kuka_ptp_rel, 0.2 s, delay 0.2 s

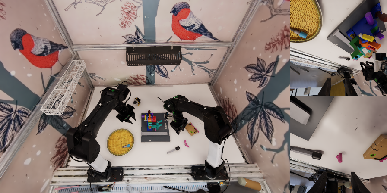R joints 32 112 84 -84 1 -6, 232 -164 91, -32 -22 -92, 62 -79 -2, 35. L joints -20 92 89 -84 25 -65, 248 141 216, -11 -41 -90, 72 -66 21, 22. Camera -119 63 883, 64 0 -77, -2 -100 -1

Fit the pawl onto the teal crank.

R: PTP_REL {A1 -1.59, A2 0.36, A3 -1.91, A4 0.89, A5 -0.98, A6 2.56}
R: GRIP(35.6)
L: GRIP(21.5)
